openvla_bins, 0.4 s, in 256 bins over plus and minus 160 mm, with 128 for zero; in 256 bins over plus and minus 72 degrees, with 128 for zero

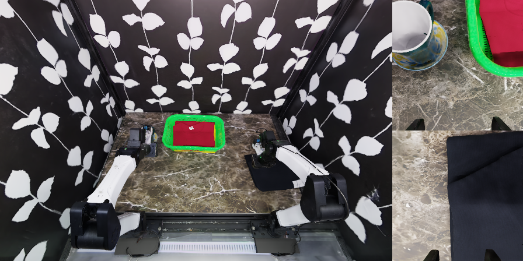R 328 184 872, -3 47 88, 99 -7 8, 42. L -233 88 839, 5 0 100, 100 7 -5, 59. Camera 880, 1 -63 -77

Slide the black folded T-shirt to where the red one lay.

128 128 128 128 128 128 118 128 128 128 128 128 128 166
